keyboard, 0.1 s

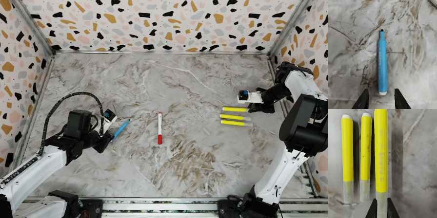R 374 773 417, -33 94 1, 7 1 100, 14. L -213 762 295, 34 82 46, 80 1 -60, 33. Camera 819, 0 88 47, 100 0 0

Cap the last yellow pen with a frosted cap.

R> f3 x14 L> z2
